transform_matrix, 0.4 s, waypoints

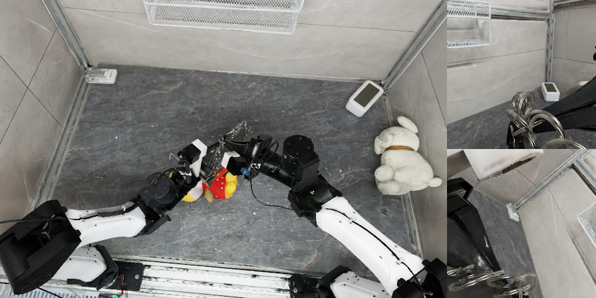R 298 -7 281, 47 87 -17, 66 -22 72, 2. L 301 21 256, 77 -62 14, -62 -78 -4, 2. Camera -47 -12 924, 46 2 -89, 8 -100 1
right matrix: -0.588 0.660 0.467 0.298 0.446 -0.217 0.868 -0.007 0.675 0.719 -0.167 0.281; gripper: 0.002
left matrix: -0.133 -0.624 0.770 0.301 0.061 -0.781 -0.622 0.021 0.989 -0.035 0.142 0.256; gripper: 0.002

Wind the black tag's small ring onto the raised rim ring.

right matrix: -0.573 0.664 0.481 0.297 0.459 -0.226 0.859 -0.015 0.679 0.713 -0.175 0.278; gripper: 0.000
left matrix: -0.135 -0.612 0.780 0.303 0.064 -0.791 -0.609 0.025 0.989 -0.032 0.146 0.256; gripper: 0.000
